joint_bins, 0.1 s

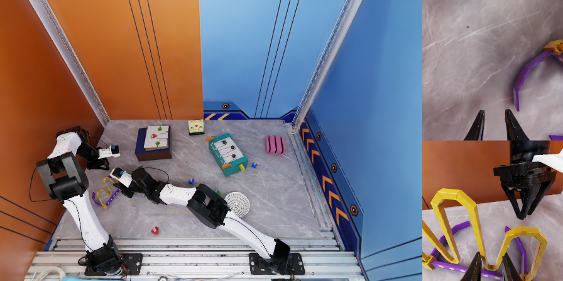R joints 63 159 125 20 -12 -5, 310 364 71, 27 94 -23, 96 -26 5, 22. L joints 25 129 110 -72 15 97, 407 453 58, 8 -24 -97, -94 -33 0, 23. Camera -134 -58 879, 65 0 -76, 0 -100 0

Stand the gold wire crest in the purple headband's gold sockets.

128 130 128 130 128 128 49 128 128 128 128 128 128 66
